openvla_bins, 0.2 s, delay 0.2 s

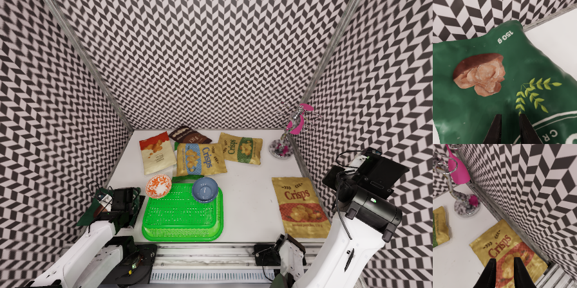R 409 108 499, 49 -6 87, 77 50 -40, 18. L -467 299 714, -64 16 75, 48 -67 56, 19. Camera 793, -1 -64 -77

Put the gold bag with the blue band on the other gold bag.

96 124 151 109 91 120 52 131 122 118 126 130 133 60
